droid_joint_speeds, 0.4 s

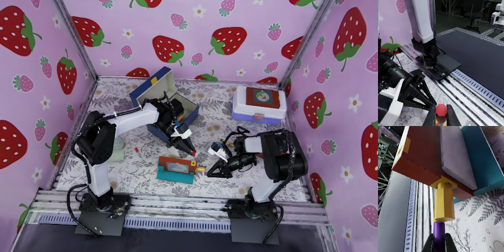R joints 10 93 32 -49 -64 -60, 127 -128 68, -30 86 -41, 69 -10 -72, 12. L joints -40 108 82 -62 75 90, 159 -46 211, -63 -73 -25, -75 66 -2, 11. Camera -194 -42 911, 56 1 -83, 4 -100 1

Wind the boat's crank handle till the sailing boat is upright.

[0.02, 0.01, 0.02, 0.01, -0.07, -0.02, 0.91, 0.00, 0.00, 0.00, 0.00, 0.00, 0.00, 1.00]
